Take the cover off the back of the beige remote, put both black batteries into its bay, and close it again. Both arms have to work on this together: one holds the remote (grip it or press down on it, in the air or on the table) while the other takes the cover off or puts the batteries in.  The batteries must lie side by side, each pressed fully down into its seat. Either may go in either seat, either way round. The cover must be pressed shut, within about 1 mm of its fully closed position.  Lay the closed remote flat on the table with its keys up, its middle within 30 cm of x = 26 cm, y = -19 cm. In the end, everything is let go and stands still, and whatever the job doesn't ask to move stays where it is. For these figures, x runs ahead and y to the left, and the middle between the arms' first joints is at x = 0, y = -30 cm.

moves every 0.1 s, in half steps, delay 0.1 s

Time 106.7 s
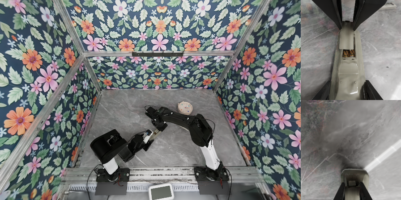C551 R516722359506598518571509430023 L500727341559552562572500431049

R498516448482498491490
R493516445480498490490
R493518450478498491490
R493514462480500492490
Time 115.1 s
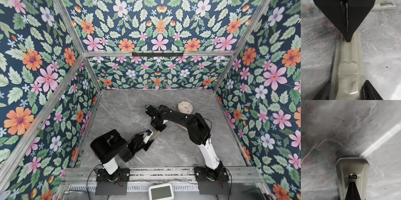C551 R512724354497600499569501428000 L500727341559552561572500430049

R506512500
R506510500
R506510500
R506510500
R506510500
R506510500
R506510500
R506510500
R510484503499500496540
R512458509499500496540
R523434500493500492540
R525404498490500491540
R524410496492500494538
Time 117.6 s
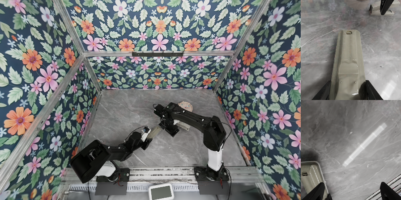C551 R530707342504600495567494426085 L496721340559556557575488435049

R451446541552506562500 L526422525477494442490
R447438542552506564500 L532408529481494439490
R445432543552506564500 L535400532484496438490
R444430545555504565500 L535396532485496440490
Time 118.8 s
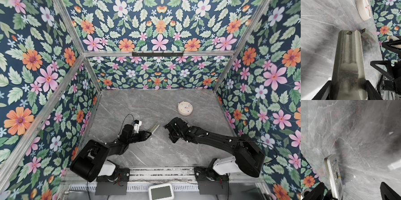C551 R526710346453576545544564437085 L497712342580544540554418482049

R443376543565500575500 L522396533487504445490
R443368541565498577500 L520396531488504447490
R447366536557498565500 L518406528498506458490
R448366533557496565500 L518404526498506458490
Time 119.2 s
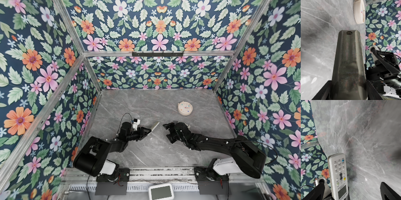C551 R523710349441557558528581449085 L498708344586536536537407502049

R455370529553496560500 L517404524495506457490
R461382522550496557500 L514406527493506456490
R466384518543496549500 L513412525502506463490
R469380515539496544500 L511412524504508464490
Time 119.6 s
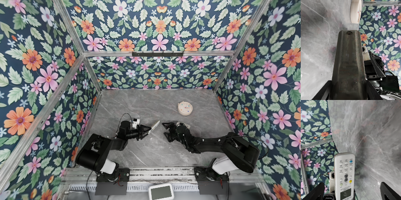C551 R520708352434540564515590459085 L499704346590528533523404518049

R472384512532496537500 L510410522505508466490
R477396508528496531500 L508412523503508467490
R480408505525494527500 L509414520504508469490
R480412505524494526500 L509418518504508469490
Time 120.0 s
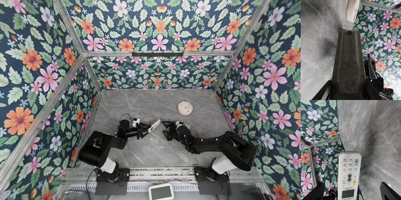C551 R519704354432532566509593464085 L499700347593521530512405530050

R482418504523494524500 L505426515510506475490
R484428502519494519500 L505432515517506481490
R487444500514496514500 L505436513525504487490
R491464499510496509500 L505440513528504488490
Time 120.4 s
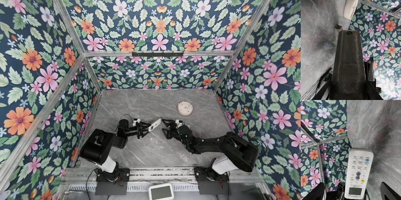C551 R517697354430522568502596471085 L500698347595516528504408538050

R492482501506498504500 L505442513528504490490
R494492502 L505444513528504490490
R497498503 L502450512525504493490
L501462508521502495490
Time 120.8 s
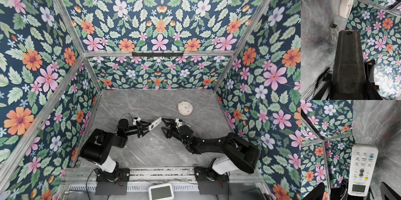C551 R516693354428517567499597474085 L500694348595512528502406534050

R499504503 L499476504514500497490
R501506502 L500484500510500499490
R501508502 L500490500506500500490
R501508502 L500492500
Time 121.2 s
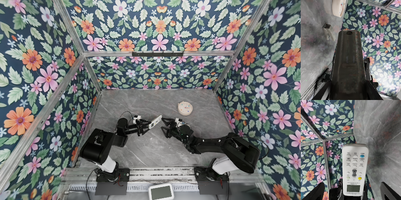C551 R516692354428517567499597475085 L500691349596509527501404529050

R501508502 L500494500
R500506500
R502504499
R502504499
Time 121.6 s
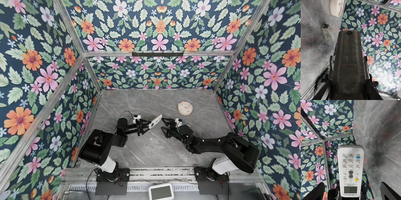C551 R516693354428517567499597475085 L500690349596508527501404527050

R502504499
R502504499
R502504499
R502504499
R502504499
R502504499
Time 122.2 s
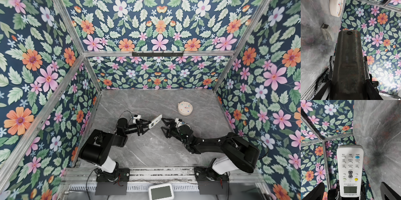C551 R516693354428517567499597475085 L500690349596508527501403526050

R502504499
hold
hold
hold
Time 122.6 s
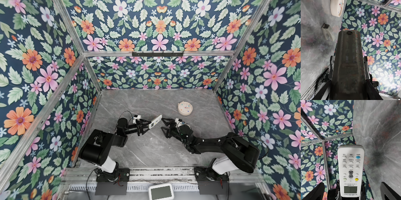C551 R516693354428517567499597474085 L500690349596509527501404527050

hold
R489504512498498501500
R476504523496496501500
R466502531495496504500
R466494529498494505500
R474492524498494505500
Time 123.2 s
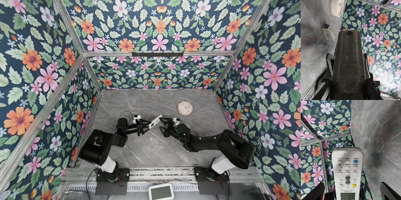C551 R512695357427520566501596473085 L500690349596509527501404527050

R479494520498496505500
R481494517498496505500
R483496517498498505500
R484498516
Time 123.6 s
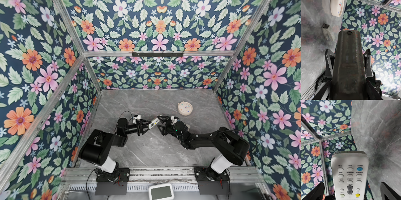C551 R509695360426519565501596472085 L500690349596509527501404527050

R484496516
R484494516
R488490513500498506500
R493490509500498506500
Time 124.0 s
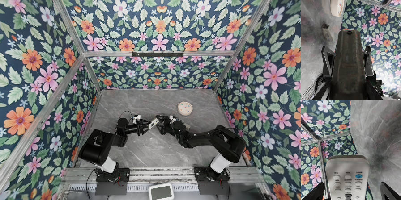C551 R507696361427520565501596472085 L500690349596509527501404527050

R496490506
R496490508500498506500
R496488508500500506500
R496488508500500506460
R498488505500500506460
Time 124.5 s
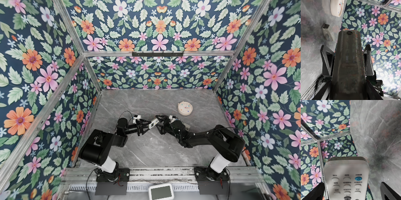C551 R507696362426520564501596471075 L500690349596509527501404527050

R499490504499500504464
R500496500499500503481
R501498502499500503482
R501498502501500502482
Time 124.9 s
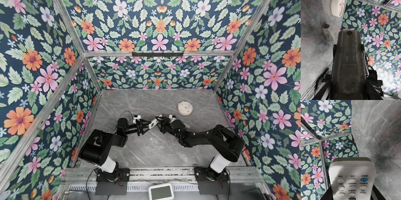C551 R506695362426519565500596472049 L500691349596509527501404527050

hold
hold
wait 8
L500500500502500499540
L500498500502500499540
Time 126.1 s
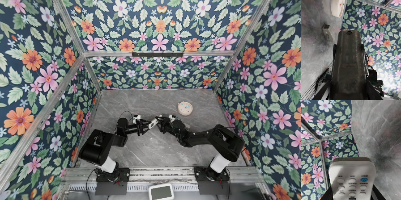C551 R506695362426519564499596471049 L500690349596509528501404527053

L500500500500500500532
L500508500
R499504496 L500510500494500500500
R499504496 L500510500494500500500
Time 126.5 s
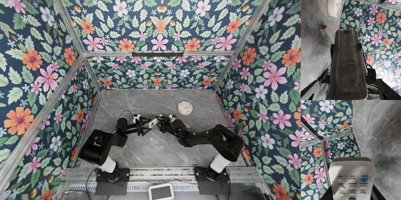C551 R506694363426517565497596471049 L500689349596507528500403524088

R499504496 L500510500494500500500
R499504496 L476510492
R499504496 L450508486
R501508496494500489490 L426506475
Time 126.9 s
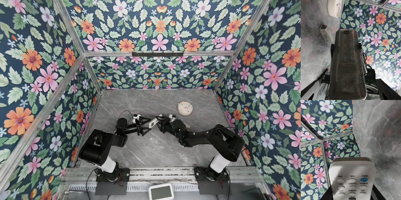C551 R506694363426517565498596471049 L499689350596507529500403525088

R502512495488500483490 L416504462494504502500
R503510497486500479490 L431508454494508502500
R501500496482500474490 L443514452494512502500
R501498496479498469490 L449522452490514501500
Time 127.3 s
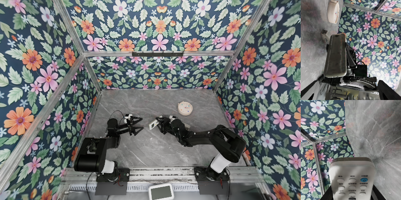C551 R507698362427527563506594466049 L485686349594506533498403522088

R503506490472498463490 L466524459490512501500
R507520485468498456490 L485522465490512501500
R510532480464496453490 L502522470491512499500
R515536476463496449490 L503522478491508499500
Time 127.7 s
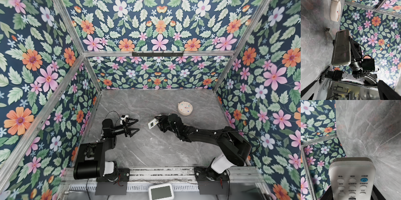C551 R506697362432544558520588456049 L480686346595507531500403523088

R519536474463496449490 L500518483491504499500
R520542472460496448490 L500518483491504499500
R522552471460496446490 L499516485493504498500
R527560467457496445490 L499512492
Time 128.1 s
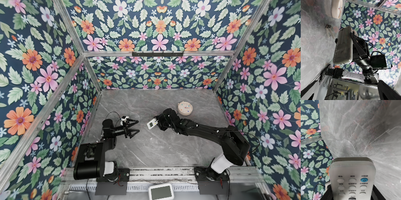C551 R506698362441564549536576445049 L480687344596507528500403525088

R532556463457496443490 L499506496
R533550463457496445490
R533544463457496445490
R537544460457496445490
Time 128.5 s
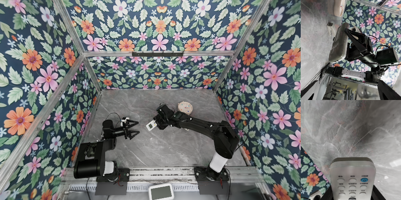C551 R506703361455582535552556435049 L480689343596507527500404527088

R540544456457496443490
R545542452457496443490
R547542452456496441490
R551542452454496442490
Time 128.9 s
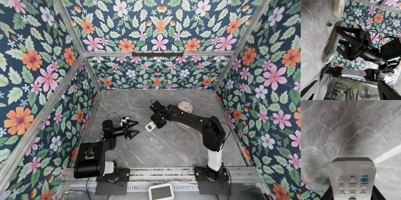C551 R505707360471594520562534430049 L480688343596507527500403526088

R553552452460496446490
R557556450465496455490
R557554450471498461490
R547536460479498469490
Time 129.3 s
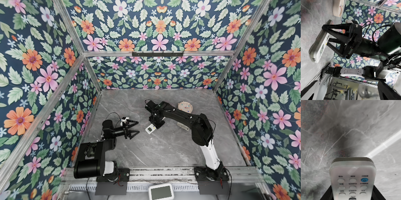C551 R507714357487599506568513428049 L480688343596507527500403526088

R537526468485500476490
R532522472489500481490
R531522474490500482490
R531526474489500481490
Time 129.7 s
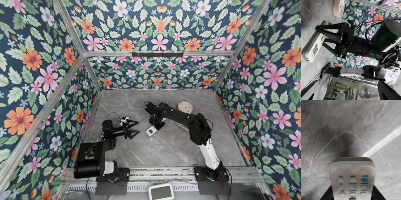C551 R508717356490599503569509428049 L480688343596507527500403526088

R534532471489502481490
R536538470486502479490
R536534470486502479490
R536526470489502481490
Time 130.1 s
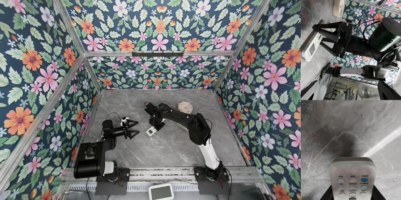C551 R507720357490600503569509428049 L480688343596507527500403526088

R536520470489502481490
R536516470489502481490
R536512470489502481490
R536512470489502481490
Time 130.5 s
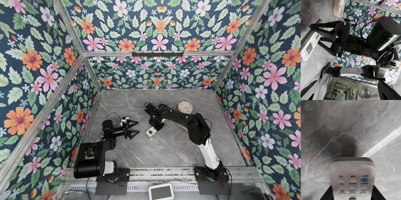C551 R508721357491600502569508428049 L480688343596507527500403526088

R533512473490502482490
R530512477490502484490
R525510481492502488490
R519506487495502491490
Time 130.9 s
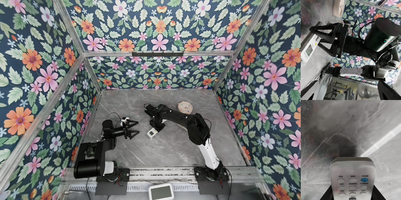C551 R510722354495600500570503428049 L480688343596507527500403526088

R510502492
R504500499
hold
hold
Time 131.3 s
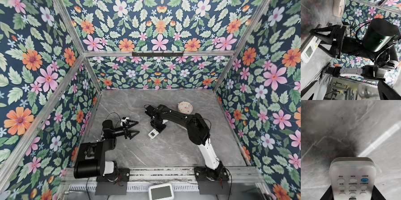C551 R512723353499600498569500428049 L480688343596507527500403526088

hold
R498512501
R498524501
R496530501
R493530505
R492524507
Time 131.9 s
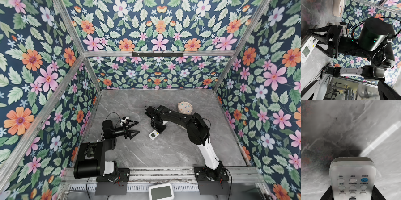C551 R513726352500600497569498428049 L480688343596507527500403526088

R490522508
R490514508
R490510508
R492510507501500504540
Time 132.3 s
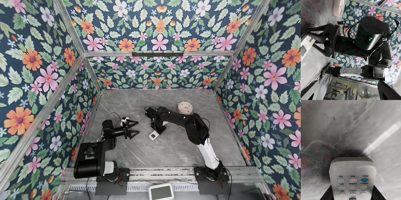C551 R513728352500600497569498428049 L480688343596507527500403526088

R494510506501500504540
R493510505501500504529
R495508504
R495504504
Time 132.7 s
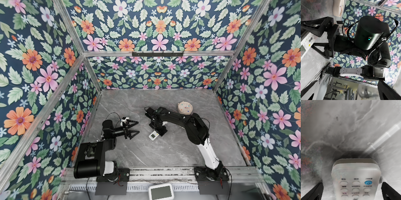C551 R512729353499600498569499428089 L480688343596507527500403526088

R497502503
hold
hold
R500480500
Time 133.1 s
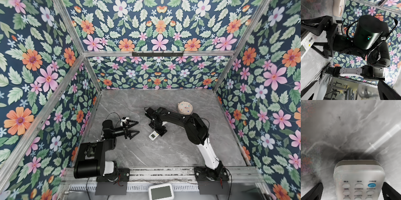C551 R512729353499600499569500428089 L480688343596507527500403526088

R499462498
R499440498
R496420501
R498400501
R501386497
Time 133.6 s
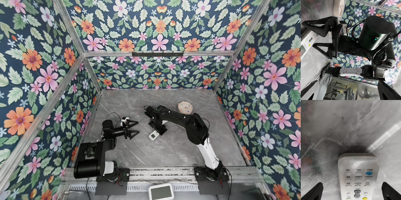C551 R511724354499600498569499428089 L480688343596507527500404526088

R504390492
R507398491
R512426487
R512448487
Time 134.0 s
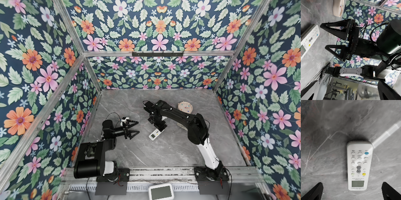C551 R510712355498600499569500428089 L480688343596507527500404526088

R511464488
R506464494
R502464495
R499466498502500506500
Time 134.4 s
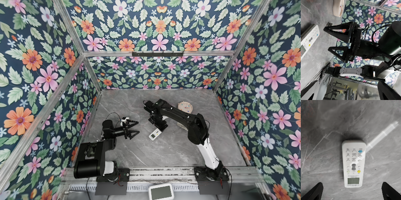C551 R512711353501600496569497428089 L480688343596507527500404526088

R496470501505500507500
R496480501
R498494501
R500504500
